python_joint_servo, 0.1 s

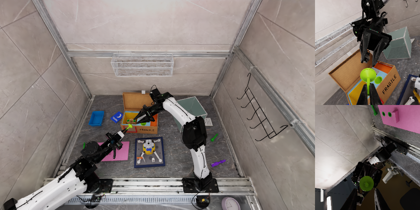R joints 32 121 113 -68 -73 52, 291 62 267, -44 85 -28, -44 -48 -76, 26. L joints -41 31 17 14 -4 29, 219 121 271, 78 -63 -1, -55 -69 -47, 4. Camera -131 -48 905, 65 -1 -76, 0 -100 1
right.servo_j([0.560, 2.119, 1.979, -1.193, -1.275, 0.903])
right.gripper.move(0.026)
left.servo_j([-0.721, 0.541, 0.294, 0.250, -0.064, 0.511])
left.gripper.move(0.004)

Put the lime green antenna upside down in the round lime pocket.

right.servo_j([0.504, 2.076, 1.978, -1.376, -1.231, 0.644])
right.gripper.move(0.027)
left.gripper.move(0.000)
